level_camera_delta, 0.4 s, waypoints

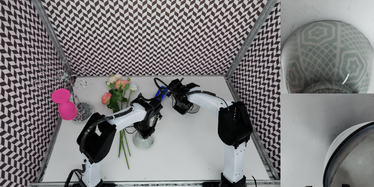R 251 796 516, 26 93 25, 66 -37 66, 25. L 11 808 370, -1 100 -1, 62 0 -78, 46. Camera 873, -1 78 62, 100 1 0

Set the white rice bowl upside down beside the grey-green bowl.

R504508500499499501500 L499508501500500500454
